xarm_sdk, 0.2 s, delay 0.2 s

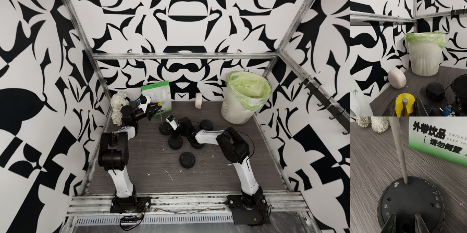R 443 110 57, 53 69 -50, 79 -61 -1, 23. L 461 167 265, 45 -89 10, -89 -46 -7, 22. Camera -129 98 898, 63 -3 -78, -2 -100 2
right.set_servo_cartesian([443.2, 109.8, 56.5, -179.4, -60.1, 51.9])
right.set_gripper_position(202)
left.set_servo_cartesian([461.0, 166.8, 264.7, -33.9, -83.2, 151.2])
left.set_gripper_position(198)

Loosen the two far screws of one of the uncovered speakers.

right.set_servo_cartesian([438.4, 106.8, 42.9, -178.8, -58.0, 51.8])
right.set_gripper_position(200)
left.set_servo_cartesian([473.6, 162.9, 244.7, 11.5, -87.9, 106.3])
left.set_gripper_position(0)
